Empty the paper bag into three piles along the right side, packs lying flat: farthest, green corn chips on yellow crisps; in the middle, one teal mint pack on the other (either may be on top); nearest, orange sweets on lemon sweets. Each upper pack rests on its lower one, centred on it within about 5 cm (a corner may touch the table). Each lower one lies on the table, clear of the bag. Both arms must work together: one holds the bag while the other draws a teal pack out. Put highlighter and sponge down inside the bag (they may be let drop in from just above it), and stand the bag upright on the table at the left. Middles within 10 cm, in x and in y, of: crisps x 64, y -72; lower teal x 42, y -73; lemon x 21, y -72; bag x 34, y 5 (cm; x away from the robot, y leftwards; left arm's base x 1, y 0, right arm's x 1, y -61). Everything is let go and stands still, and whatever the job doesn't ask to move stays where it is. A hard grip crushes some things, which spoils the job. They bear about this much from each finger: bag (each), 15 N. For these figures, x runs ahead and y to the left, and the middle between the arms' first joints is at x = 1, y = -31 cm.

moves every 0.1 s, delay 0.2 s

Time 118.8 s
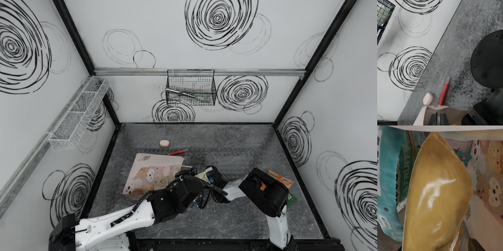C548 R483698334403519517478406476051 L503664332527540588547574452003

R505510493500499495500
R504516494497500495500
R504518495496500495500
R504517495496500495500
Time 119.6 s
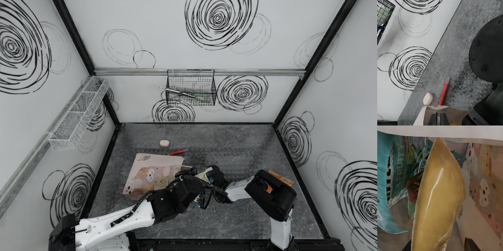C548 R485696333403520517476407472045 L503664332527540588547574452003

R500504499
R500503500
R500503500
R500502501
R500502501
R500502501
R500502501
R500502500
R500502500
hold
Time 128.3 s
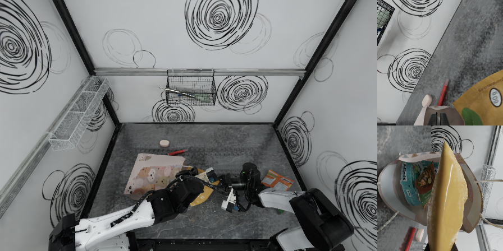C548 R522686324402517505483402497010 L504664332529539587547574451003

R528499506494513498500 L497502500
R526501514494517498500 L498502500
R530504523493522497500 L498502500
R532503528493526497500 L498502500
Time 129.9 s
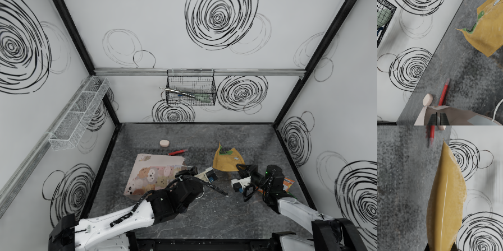C548 R559690352442534574483406530010 L504663332528539588548574452003

R523489537504519500500 L499503500
R524486540505520500500 L500502500
R526483543506522499500 L500502500
R523482540506519499500 L500502500
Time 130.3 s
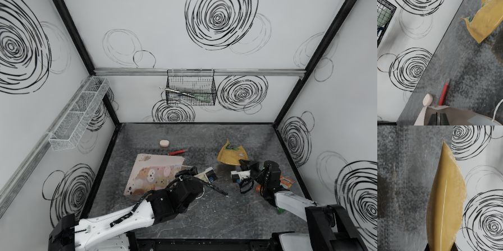C548 R566694362460539583487408537010 L504663332528539588548574452003

R525482541506520500500 L500502499
R526483542506521500500 L500502499
R523484539506519500500 L500502500
R525483540507521500500 L499502500
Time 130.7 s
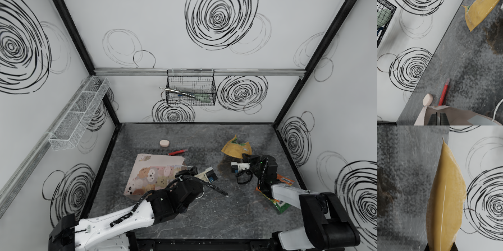C548 R572695371475540588492409540010 L504663332528539588548574452003

R527482541507522500500 L500502500
R525482539507520500500 L500502499
R528483539507521500500 L500502500
R529484539507522500500 L500502500
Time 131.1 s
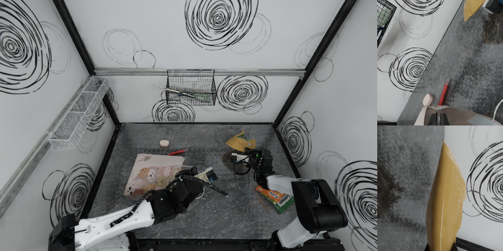C548 R579695382493541591497409541010 L504663332528539588548574452003

R527486535507520500500 L500502500
R529488535507521500500 L500502500
R532489535506523500500
R528489531506520500500 L500502500
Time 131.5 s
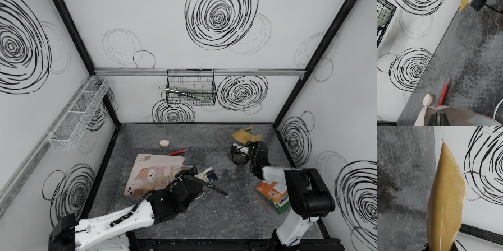C548 R586695393511539592503408538010 L504663332528539588548574452003

R530489529506521500500
R529492524505520500500
R529494524505520500500
R522494517504515500500
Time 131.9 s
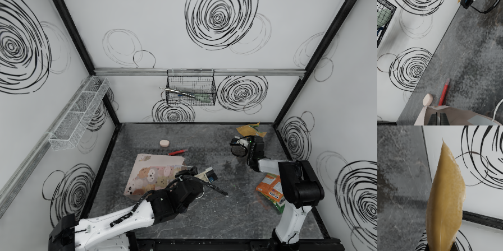C548 R593695403528535589508406534010 L504663332528539588548574452003

R521494514504514500500
R519493512504513500500
R519493514504512500500
R518494512504511500500
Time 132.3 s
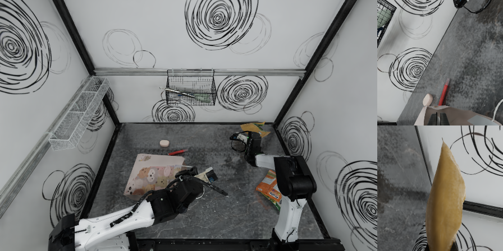C548 R598696408540534585512406532010 L504663332528539588547574452003

R517494510504510500500
R516494509504509500500
R516494509504509500500
R516493510504509500500
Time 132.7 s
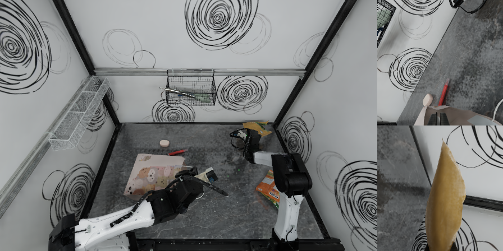C548 R601697411547532582513405529010 L504663332528539588547574452003

R514492508504508500500
R512492506503506500500
R510492504503504500500
R509492504503504500500
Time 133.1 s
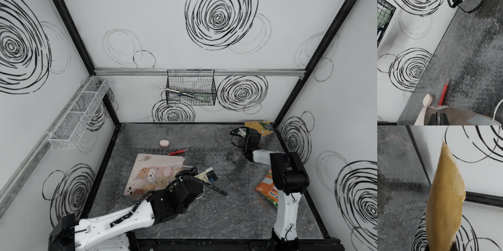C548 R603697413551531580514405528010 L504663332528539588547574452003

R509492504503503500500
R508492504503503500500
R507493503503503501500
R504496502
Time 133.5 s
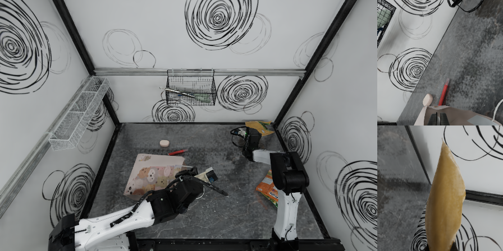C548 R604696413553531579515405527010 L504663332528539588547574452003

R501499501
hold
hold
hold
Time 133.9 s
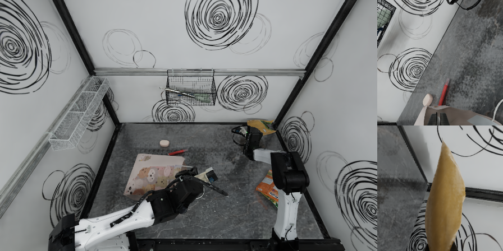C548 R605695413554529579516404525010 L504663332528539588547574452003

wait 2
R499514501 L504506501500500506500
R499529502 L509511501501500510500
R498528502 L508510502501500510500
R498533501 L512508500501500512500
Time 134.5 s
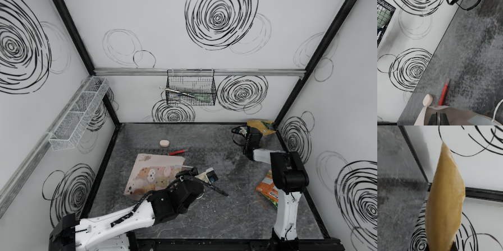C548 R605697414554529579516404525010 L505664332528539588546575452004

R498531501 L519508497500502515500
R498520501503499500500 L518507497500502514500
R498523500 L521505495500503515500
R498522499 L523509493500503517500
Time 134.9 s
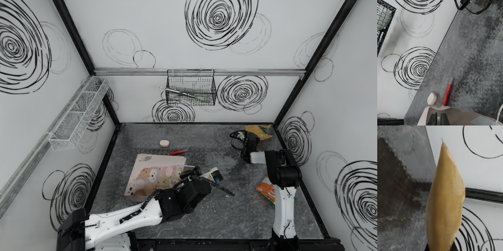C548 R605709414554531578516405527010 L508664333522538590543579456004

R497515499503499500540 L531508492500503519500
R497513498501499500540 L535507491500503520500
R497508497500499500525 L535507491499503520500
R497502497 L535507491499503520500
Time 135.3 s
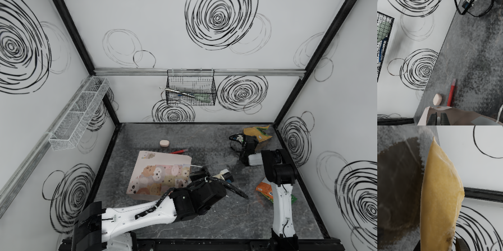C548 R605715414555529578516404525038 L516663332517538591534584458004

R493502491 L523508493498503515500
R490503486 L512508494498503510500
R487503479 L503507496497503506500
R483498478 L503507496497503504500
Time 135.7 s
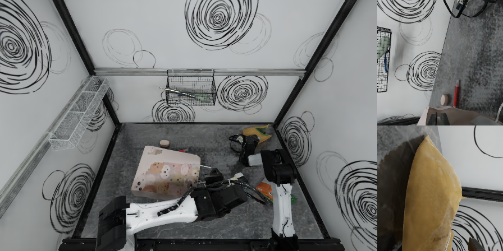C548 R605715414555529578516404524052 L526663330512539591522589460004

R483493480 L503507497497503504500
R485494481 L503507497497503504500
R488493484 L503506497497503504500
R491493486 L503506498498502504500
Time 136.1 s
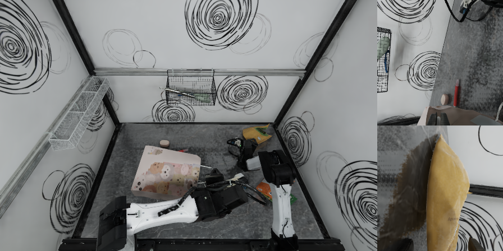C548 R601717408555529578516404524052 L526663330512539591521589460004

R491493487 L503506498498502503500
R492493488 L503505498499502502500
R492493488 L503505498
R491493488 L503505499
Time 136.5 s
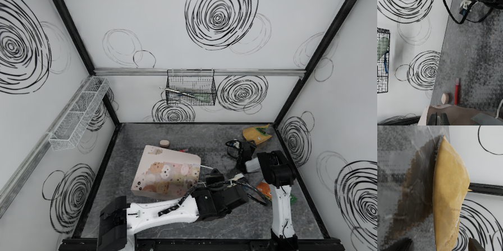C548 R599717405555529578516404524052 L526663330511540591519589459004

R493493490 L502505499
R494493492 L502505499
R496493494 L501505499
R497493495 L501505499
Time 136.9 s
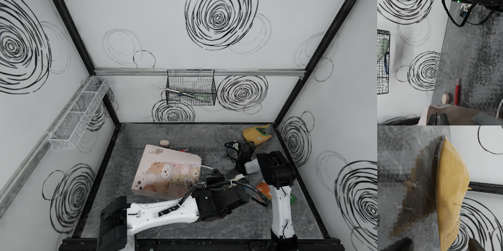C548 R598717403555529578516404524052 L526663329512540591518589459004

R496493495 L501505499
R496493495 L501505499
R497493497 L501505500
R498494499 L501505500
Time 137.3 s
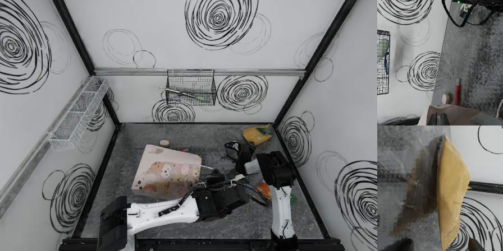C548 R598717402555529578516404524052 L526663329512540591518589459004

R500497500 L501505499
L500505499
R500503499 L500505500
R500502499 L500505500
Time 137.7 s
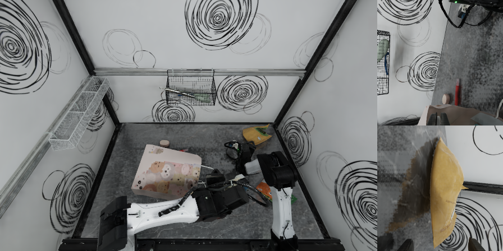C548 R597715402555528579516404524052 L526663329512540591517589459004

L500505500
L500505499
L500505499
L500505500
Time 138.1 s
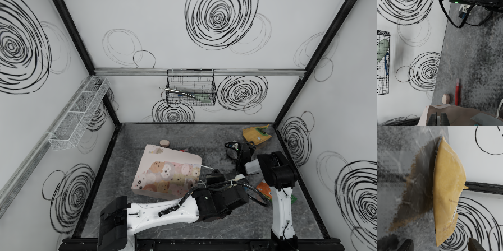C548 R597715401555529579516404525052 L527663329512540591517589459004

L503506499499500502500
L505507499499500505500
L506508499499500506500
L506508499500500507500
L505508499500499508500
L504508499500499508500
L500508499500499506500
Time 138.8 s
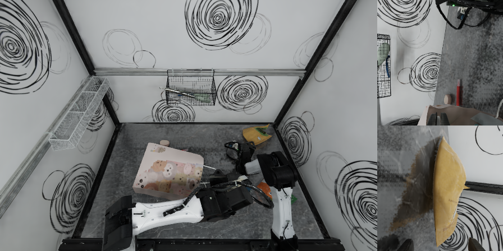C548 R597715401555529579516404525052 L529663329511540591513590459004

L496507500499499504500
L495507501499499503500
L495507501499499503500
L495507500499499503500
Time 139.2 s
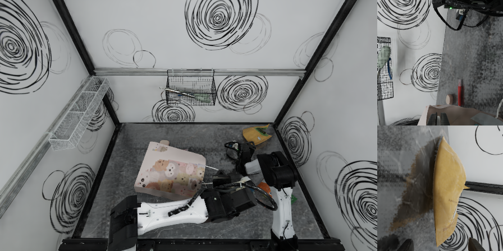C548 R597715401555529579516404525052 L531663329510539591510591460004

L495507500499499503500
L495507501499499503500
L494507501499499503500
L495507501499499503500
L495507500499499503500
L495507500499499503500
L495507500499499503500
L495507501499499503500
L497508501499499505500
L500508500500499507500
L503509499500499509500
L504509499500499511500
L502509500500500510500
L497508501500499508500
L494508501499499506500
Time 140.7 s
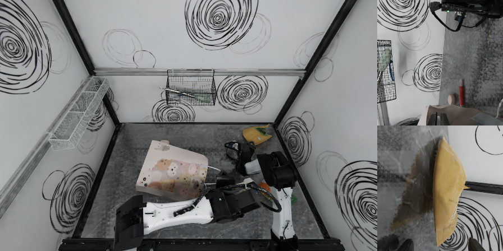C548 R597715401555529579516404525052 L534664328508539592506592460004

L494507501499499505500
L494507501499499505500
L493507501499499505500
L493507502499499505500
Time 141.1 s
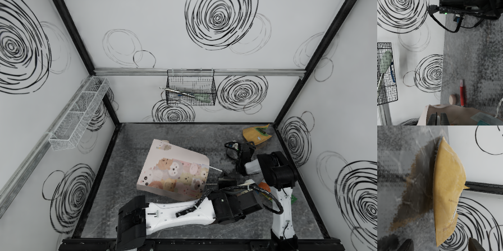C548 R597715401555529579516404525052 L535664327509539592504592461004

L493507501499499505500
L493507501499499505500
L493507501499499505500
L494507501499499505500
L493507502499499505500
L493507502499499505500
L493507502499499505500
R493488495499497500500 L482504503499499498500
R486476489499494500500 L471501505498499492500
R486477490499494500500 L472501505498499492500
R477481490499488500500 L470500508497499489500
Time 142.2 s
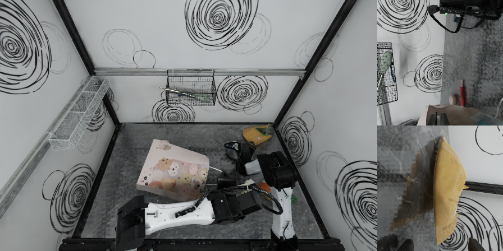C548 R596715400554530579515404525052 L534664327510538592506592461004

R469493487496482500500 L467500510497499486500
R462503480493476499500 L459500510496500482500
R456498481495473500500 L456500512495500480500
R467493490498479500500 L470501509497500486500
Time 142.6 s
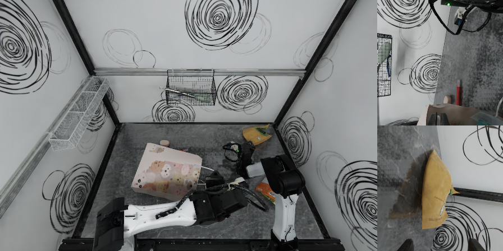C548 R589708395544531584512405528052 L524663328515538591518590459004

R466491491500479501500 L471502508497499486500
R463492488500477501500 L467502507497499484500
R470496488499482500500 L471502506498499486500
R466495487499480500500 L482501504498499491500
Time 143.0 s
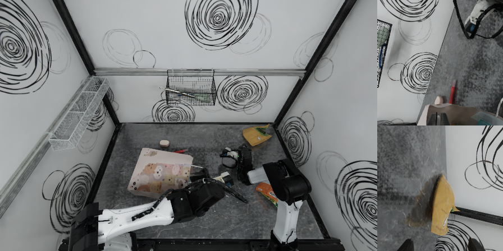C548 R579708390526534590506406534052 L514663331522539589532584456004

R464493485500477500500 L494499502500499497500
R471495487500481500500 L496499501
R468495484500479500500 L496499500
R463494483500477501500 L496499501
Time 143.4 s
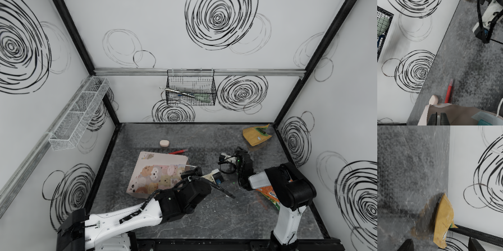C548 R570707385508536593499407536052 L508664332525539589539580454004

R470496485500481500500 L496500501
R466495483500479501500 L497499500
R464495480500477500500 L497499500
R471498483500482500500 L497500500
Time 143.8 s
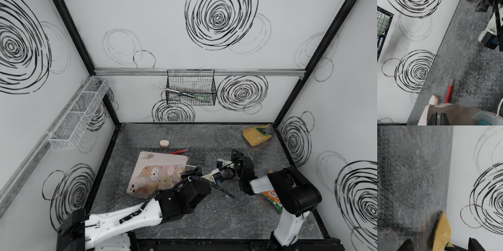C548 R561706379491537593493407536052 L508664332525539589539580454004

R468497480500479500500 L497499500
R465497478500477501500 L497499500
R472498481500481501500 L497499500
R468497478501479501500 L497499500
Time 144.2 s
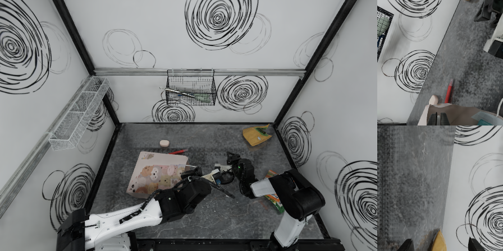C548 R552705374474537589486407534052 L508664332525539589539580454004

R466497475501477501500 L497499500
R472498478500481500500 L497499500
R470497475501479501500 L497499500
R468498471501477501500 L497499500
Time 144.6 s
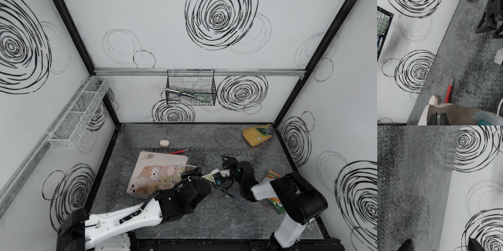C548 R544704367457537583481407531052 L508664332525539589539580454004

R474501474500481500500 L497499500
R471501471500479500500 L497499500
R470499469501477501500 L497499500
R475500473500481501500 L497499500
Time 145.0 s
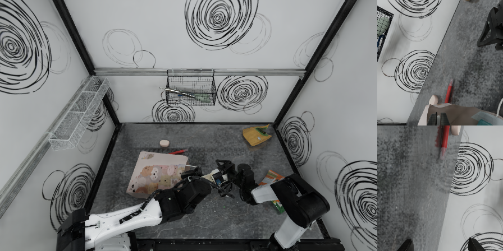C548 R536704360443536574476407526052 L508664332525539589539580454004

R474501468500479501500 L497499500
R472500465501477501500 L497499500
R477500470500480501500 L497500499
R477500467500479501500 L497499499
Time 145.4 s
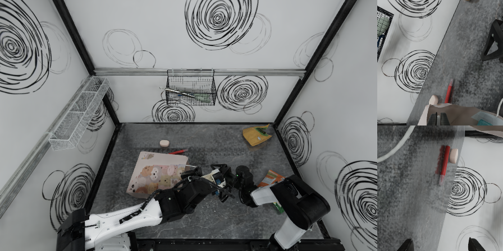C548 R527704351428535561472406520052 L508664332525539589539580454004

R476500463501477501500 L497499500
R480502467500480501500 L497499500
R480503465500480501500 L497499500
R483503467500481502500 L497499500
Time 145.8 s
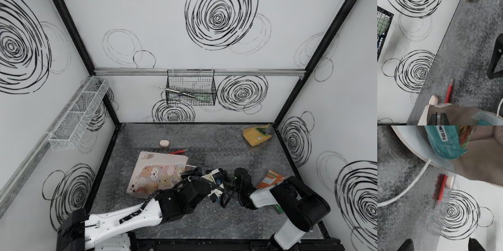C548 R521703343419533548470406514052 L508664332525539589539580454004

R483504466500481502500 L497499500
R488504474499485501500 L497499500
R490506477498487500500 L497499500
R492507479498488500500 L497499500
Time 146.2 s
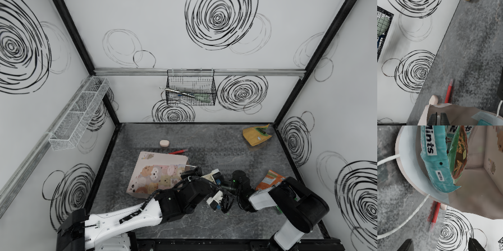C548 R516702335411531535470405507052 L508664332525539589539580454004

R493508479498489500500 L497499500
R494508481497490500500 L497499500
R495510482497491499500 L497500500
R495510484497491499500 L497499500
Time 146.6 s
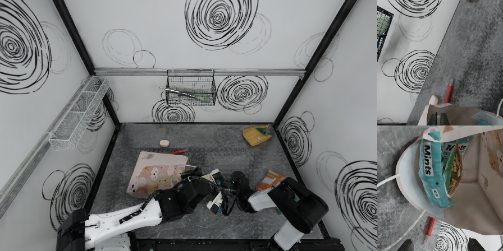C548 R513702330408529527471404503052 L508664332525539589539580454004

R496510484497491499500 L497499500
R496511485497492499500 L497499501
R497511486496493499500 L496499501
R498512489496494498500 L497499500
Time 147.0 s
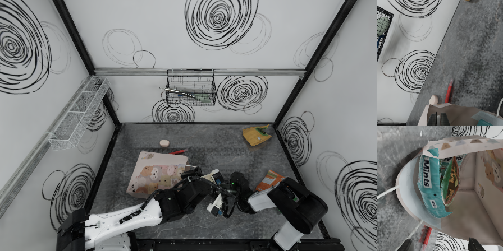C548 R512701327406528522471404500052 L508664332525539589539580454004

R500512491496496498500 L497499500
R500512493496497498500 L497499500
R500512493495497498500 L497499500
R501512494495497498500 L497500500
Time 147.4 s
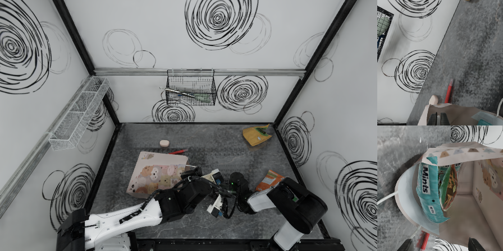C548 R511701325406527519472404499052 L508664332525539589539580454004

R501513494495497498500 L497499500
R501511495496498498500 L497499500
R501507497497499498500 L497499500
R501503498 L497499500
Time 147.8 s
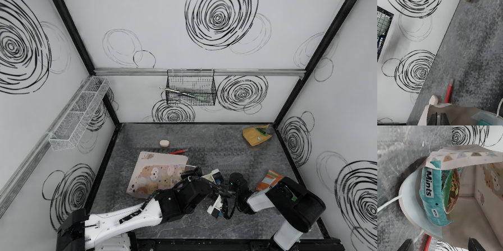C548 R511703324406528517471404500052 L508664332525539589539580454004

R501503499 L497500500
L497499500
L497499500
L497499500
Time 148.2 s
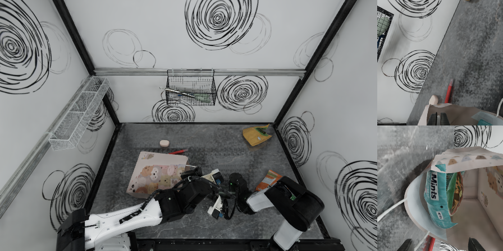C548 R511704324406530515470405501052 L508664332525539589539580454004

L497499500
L497499500
L497500500
L497499500
